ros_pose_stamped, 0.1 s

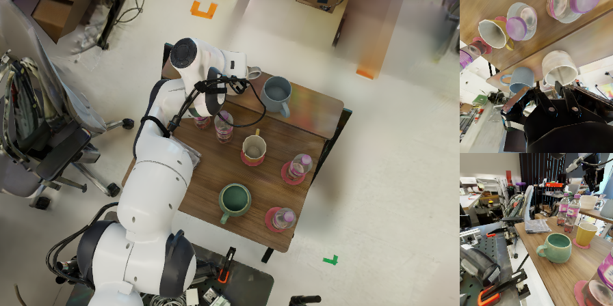R 852 77 254, 39 -26 -88, 49 87 -4, 44. Camera 391 -90 1264, 22 10 -97, 40 -91 0
pose: {position: {x: 0.8517, y: 0.0771, z: 0.2542}, orientation: {x: 0.239, y: 0.941, z: -0.081, w: 0.226}}
gripper: {position: 0.0443}

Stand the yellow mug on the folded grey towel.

pose: {position: {x: 0.8089, y: 0.0509, z: 0.2487}, orientation: {x: 0.215, y: 0.956, z: -0.061, w: 0.193}}
gripper: {position: 0.0435}
